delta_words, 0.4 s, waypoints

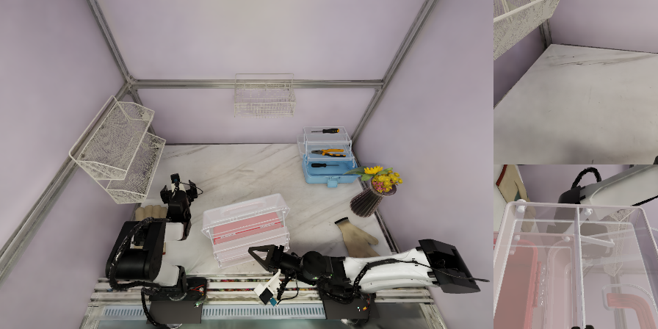R 22 653 182, -93 8 36, -8 -100 1, 4. L -296 748 483, -36 25 90, 93 11 34, 92. Camera 877, 0 78 63, 100 -1 0

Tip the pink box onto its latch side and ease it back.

R right 8 up 14 away 4 tipaway 9 cw 5 tipleft 3 close 4 L right 0
